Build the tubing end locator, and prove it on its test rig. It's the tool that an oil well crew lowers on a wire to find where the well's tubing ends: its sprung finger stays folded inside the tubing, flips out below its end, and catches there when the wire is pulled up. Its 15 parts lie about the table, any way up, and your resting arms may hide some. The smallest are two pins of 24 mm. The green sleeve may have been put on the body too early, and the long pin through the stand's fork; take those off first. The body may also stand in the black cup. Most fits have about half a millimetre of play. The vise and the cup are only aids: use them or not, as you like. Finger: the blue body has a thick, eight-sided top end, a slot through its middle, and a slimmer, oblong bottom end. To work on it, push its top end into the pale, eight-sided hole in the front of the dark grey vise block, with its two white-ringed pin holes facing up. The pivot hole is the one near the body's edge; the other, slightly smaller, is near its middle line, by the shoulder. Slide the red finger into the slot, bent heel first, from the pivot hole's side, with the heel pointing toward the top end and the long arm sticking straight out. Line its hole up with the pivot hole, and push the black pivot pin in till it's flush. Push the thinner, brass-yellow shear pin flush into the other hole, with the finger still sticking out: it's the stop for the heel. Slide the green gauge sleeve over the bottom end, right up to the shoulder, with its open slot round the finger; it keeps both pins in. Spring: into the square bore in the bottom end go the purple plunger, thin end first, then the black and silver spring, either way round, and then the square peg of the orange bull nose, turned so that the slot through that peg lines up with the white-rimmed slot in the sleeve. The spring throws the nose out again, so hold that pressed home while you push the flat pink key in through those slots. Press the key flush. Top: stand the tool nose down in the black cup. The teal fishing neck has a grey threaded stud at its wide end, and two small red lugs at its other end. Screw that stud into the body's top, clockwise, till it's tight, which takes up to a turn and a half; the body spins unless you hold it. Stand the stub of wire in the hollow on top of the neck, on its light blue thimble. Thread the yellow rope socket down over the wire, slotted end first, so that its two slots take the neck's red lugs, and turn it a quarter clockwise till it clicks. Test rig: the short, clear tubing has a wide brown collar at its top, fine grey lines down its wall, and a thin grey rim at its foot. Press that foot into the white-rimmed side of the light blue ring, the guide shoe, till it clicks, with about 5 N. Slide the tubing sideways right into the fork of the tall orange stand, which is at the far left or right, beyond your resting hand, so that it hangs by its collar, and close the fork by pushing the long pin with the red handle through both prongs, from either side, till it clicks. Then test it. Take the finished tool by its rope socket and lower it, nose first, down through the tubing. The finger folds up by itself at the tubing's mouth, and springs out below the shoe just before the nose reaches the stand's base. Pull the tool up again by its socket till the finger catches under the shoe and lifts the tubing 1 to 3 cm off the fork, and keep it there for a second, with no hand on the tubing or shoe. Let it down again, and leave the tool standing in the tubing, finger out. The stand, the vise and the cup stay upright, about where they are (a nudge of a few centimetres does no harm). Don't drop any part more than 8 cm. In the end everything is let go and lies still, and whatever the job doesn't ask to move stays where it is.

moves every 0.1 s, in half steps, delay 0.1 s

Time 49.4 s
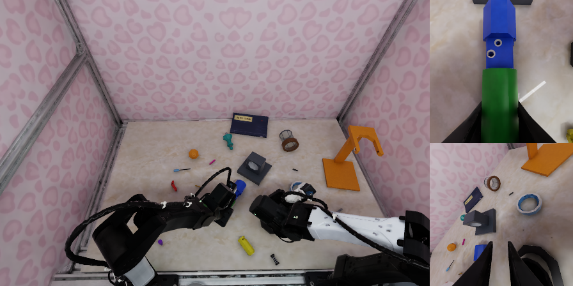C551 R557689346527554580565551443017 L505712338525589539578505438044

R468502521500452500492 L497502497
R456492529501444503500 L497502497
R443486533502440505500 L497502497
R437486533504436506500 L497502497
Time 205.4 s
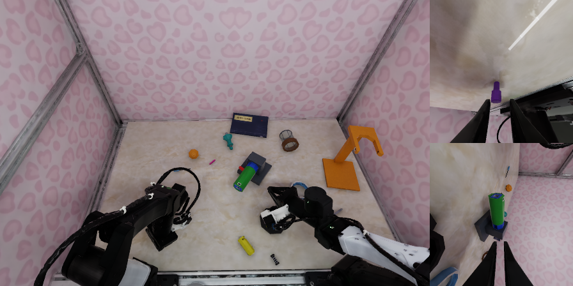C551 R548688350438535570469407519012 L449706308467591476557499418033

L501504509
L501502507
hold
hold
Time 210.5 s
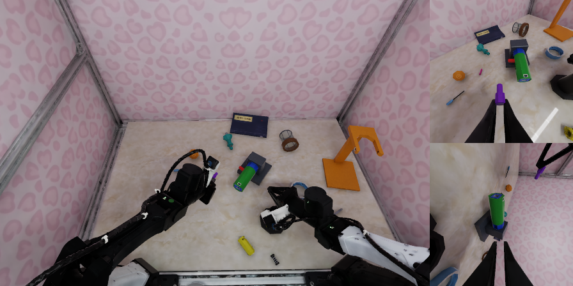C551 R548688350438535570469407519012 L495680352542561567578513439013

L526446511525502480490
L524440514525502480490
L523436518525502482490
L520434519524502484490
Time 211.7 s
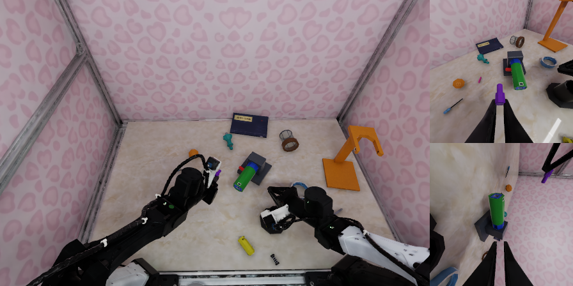C551 R548688350438535570469407519012 L498675352547550573579513440013

L502492505
L501494503
L501496503
hold
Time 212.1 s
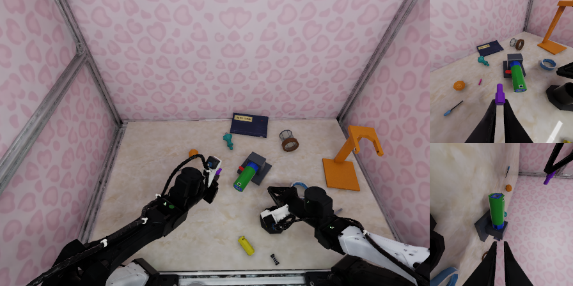C551 R548688350438535570469407519012 L498674353547549573579513440013

hold
hold
L500504500
L501504498
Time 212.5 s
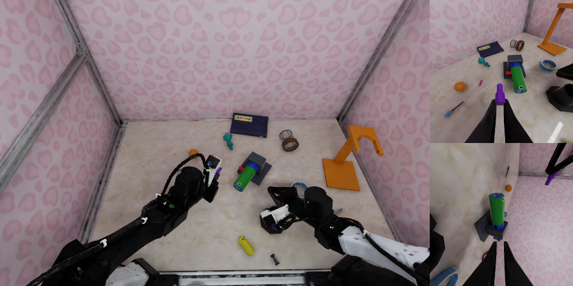C551 R548688350438535570469407519012 L498673353547548574579513440013

L501504498
L500504500
L498506499
L505518489499500497490
L510532476500502494490
L514546467501502492490
L509558463501500492490
L507552466504498491490
L508546469505498487490
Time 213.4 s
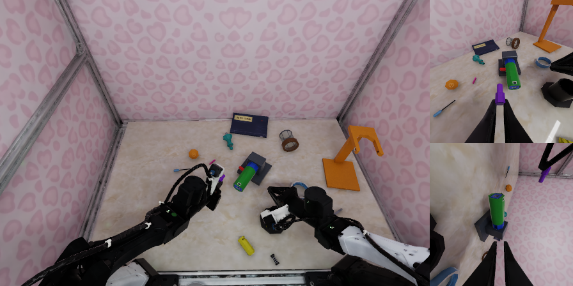C551 R548688350438535570469407519012 L501680348550547573578512438013

L508544471505498487490
L508544471505496487490
L508540471508496486490
L507540473508496486490
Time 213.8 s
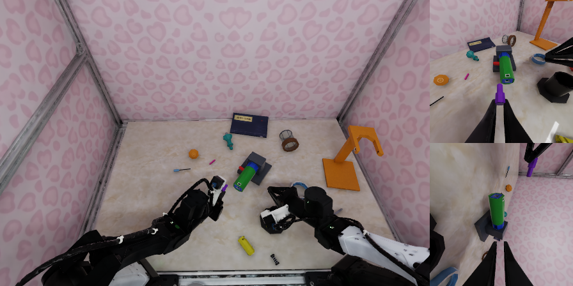C551 R548688350438535570469407519012 L504687342553544572577510438013

L504534484507496488490
L506526496507496488490
L508516507506496490490
L507516509506496491490
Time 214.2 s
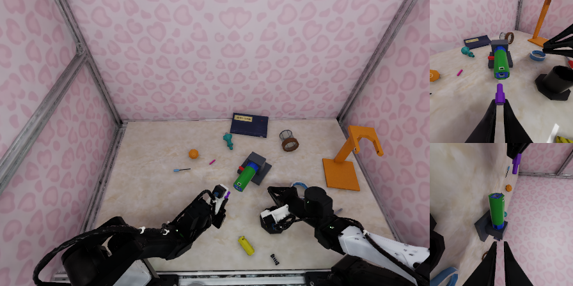C551 R548688350438535570469407519012 L506695340554542573578509438013

L505516509503496493490
L507516509503498493490
L507514509503498493490
L509510510505498493490
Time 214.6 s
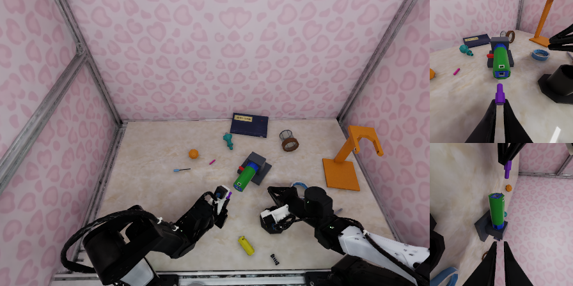C551 R548688350438535570469407519012 L507699342553541574579508439013

L510506513505498493490
L512502513505500493490
L510502513505500493490
L507506509502500494490
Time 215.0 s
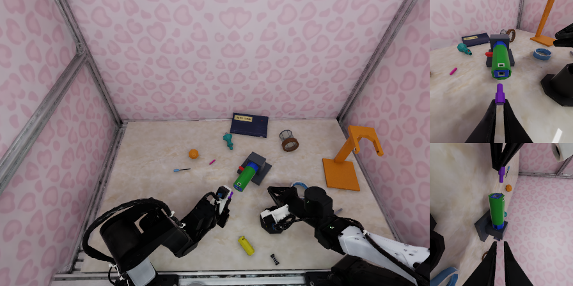C551 R548688350438535570469407519012 L509702343553540574579508439013

L505508509
L506508507
L506506507
L506508507
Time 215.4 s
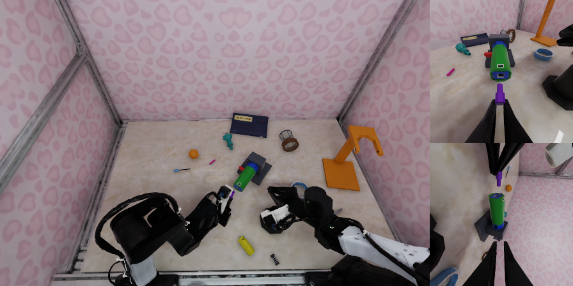C551 R548688350438535570469407519012 L511703345554540575579508439013

L507506509
L508504512502500496490
L508502512
L507502509
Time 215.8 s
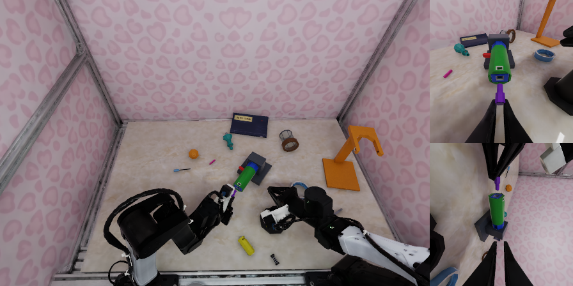C551 R548688350438535570469407519012 L513704347554539575579508439013

L500504504
L497504501
L494506498
L494506498
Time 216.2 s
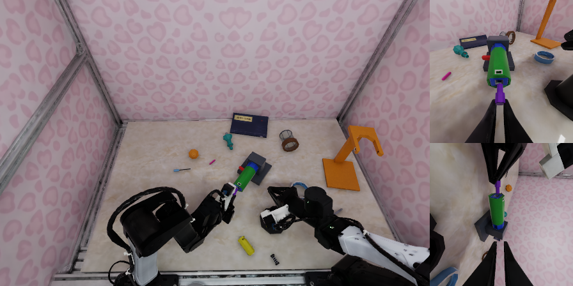C551 R548688350438535570469407519012 L514704348554538575579508439013

L494506498
L494506498
L494506498
L494506498
L495506496
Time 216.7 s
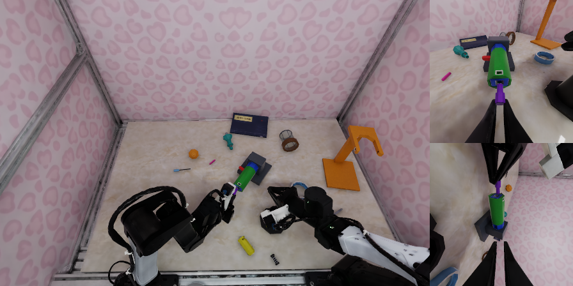C551 R548688350438535570469407519012 L514704348554537575579507439013

L495506496
L496508494
L495506496
L496504498
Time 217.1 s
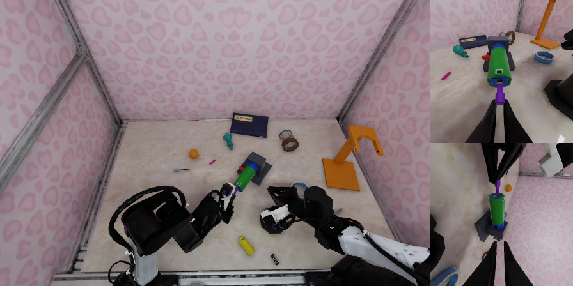C551 R548688350438535570469407519012 L514704348555538575579507439013

L498502499
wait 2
L503500503
L504500506
L507500509501498498490
L510500513
L514496514
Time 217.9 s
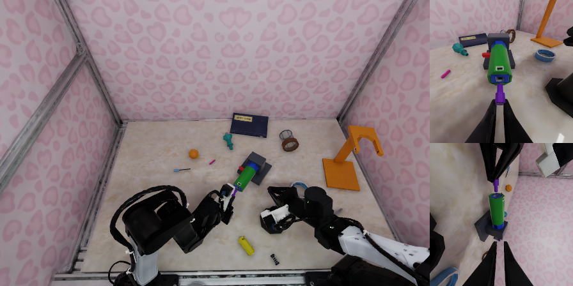C551 R548688350438535570469407519012 L513706347554539574579507439013

L517488518
L518482520506498496490
L516484519506498496490
L513486520505498498490
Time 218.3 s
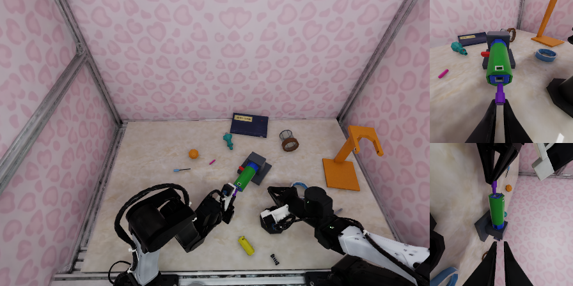C551 R548688350438535570469407519012 L514706348554539574579507439013

L513486520505498498490
L515486521506498496490
L515488521
L512490518
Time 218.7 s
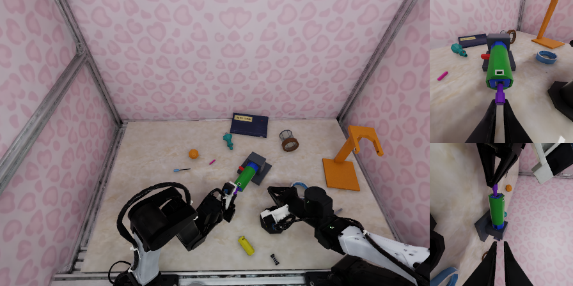C551 R548688350438535570469407519012 L515706350554538575579507439013

L511492515
L509494510
L507494509
L509492510
L507492509
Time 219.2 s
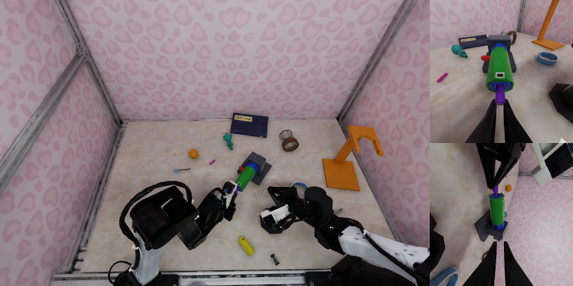C551 R548688350438535570469407519012 L516706351554537575579506440013

L506494507
L503500503
hold
hold
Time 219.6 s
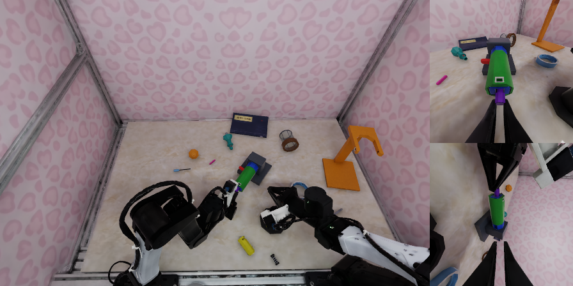C551 R548688350438535570469407519012 L517705352555536576580506440013

hold
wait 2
L501502503
L504502506
L506502507
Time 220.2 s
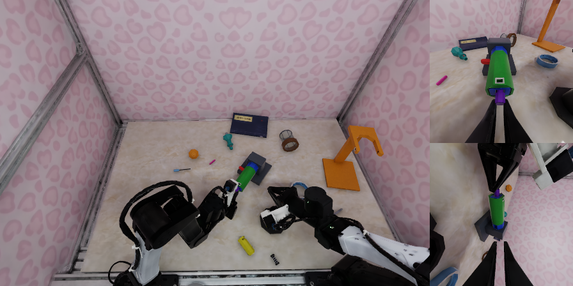C551 R548688350438535570469407519012 L517705352554536576580506440013

L504502506
L504502506
L503500508
L505500509
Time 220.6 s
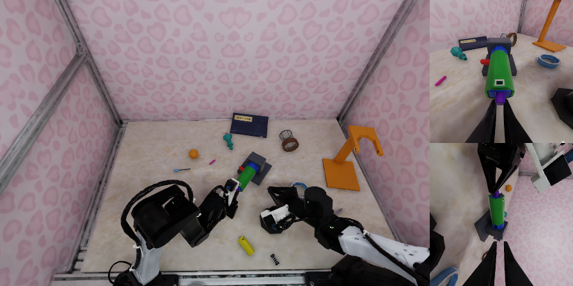C551 R548688350438535570469407519012 L518705353554536576580506440013

L506500507
L505500504
hold
hold
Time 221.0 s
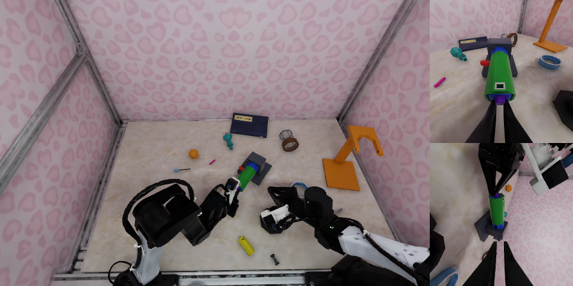C551 R548688350438535570469407519012 L518705354554536576580506441013

hold
L502500501500500500514
L502500501500500500509
L502500501501500498506
hold
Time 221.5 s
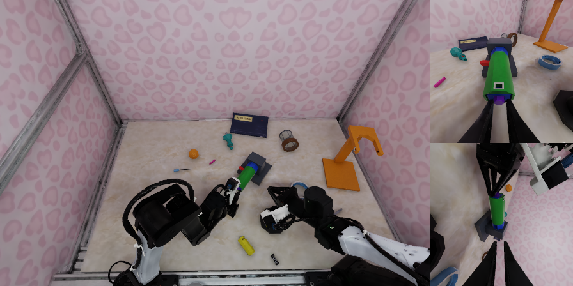C551 R548688350438535570469407519012 L518705354554536576580507440022

hold
L502494501
L502492501
L502492501
L500494500
L500494500
L500494500
L500494500
L500494500
L500494500
L500494500
L500494500
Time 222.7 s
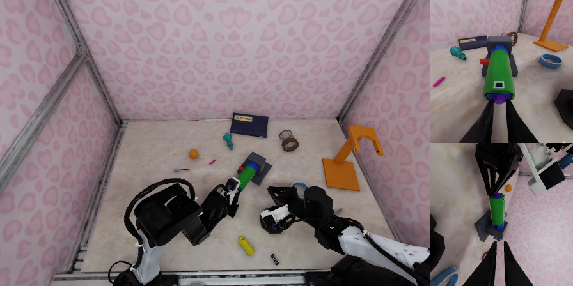C551 R548688350438535570469407519012 L518706354553537576580507440021

L500494500
hold
hold
hold
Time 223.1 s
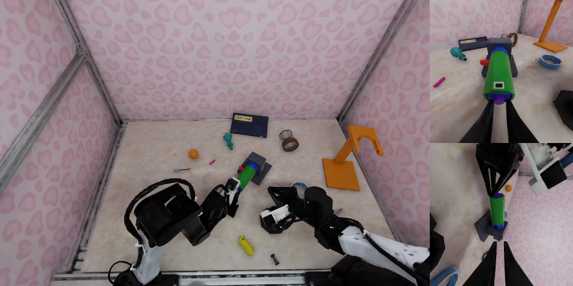C551 R548688350438535570469407519012 L518705354554536576580507441021

hold
L496500494
L492502488
L488504482498500504500
L486512477495500507500
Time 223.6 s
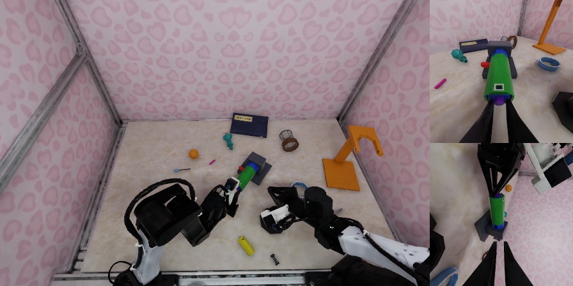C551 R548688350438535570469407519012 L518704354554534577580506441021

L486512481494500509479
L489506489495498507479
L494506493495498507494
L494508493495498507500
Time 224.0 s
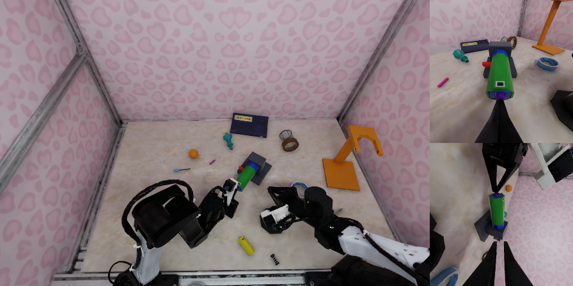C551 R548688350438535570469407519012 L517704353554533577580506441000

L494510493494498509500
L496510494493498508500
L497512497493498508500
L498516499492500510500
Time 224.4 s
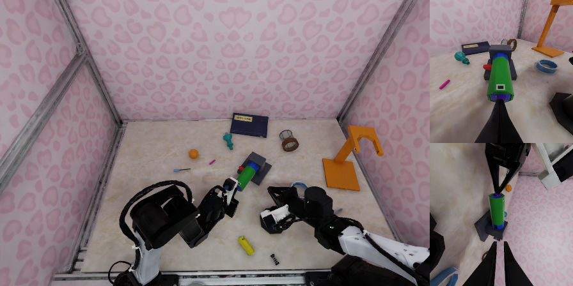C551 R548688350438535570469407519012 L517702353555532578581506441000

L500520500492500510500
L501520503492500510500
L505518504492500510500
L505520504492500510500
